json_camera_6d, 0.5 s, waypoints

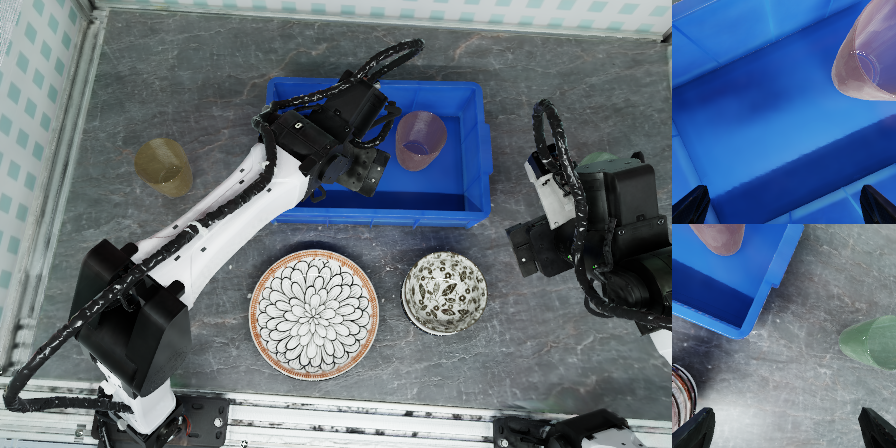R 285 -3 684, -1 -23 97, 91 -40 -9, 92. L 13 -104 782, 17 -12 98, 89 44 -11, 92. Camera 846, 1 -29 -96
{"right": {"position": [0.285, -0.003, 0.684], "rotation": [-0.413, -0.886, -0.210, 0.911, -0.404, -0.085], "gripper": 0.092}, "left": {"position": [0.013, -0.104, 0.782], "rotation": [0.413, -0.893, -0.180, 0.894, 0.435, -0.107], "gripper": 0.092}}

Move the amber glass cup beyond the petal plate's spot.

{"right": {"position": [0.144, 0.089, 0.665], "rotation": [-0.801, -0.588, -0.114, 0.598, -0.778, -0.193], "gripper": 0.093}, "left": {"position": [-0.114, -0.101, 0.760], "rotation": [0.240, -0.947, -0.213, 0.964, 0.258, -0.064], "gripper": 0.093}}
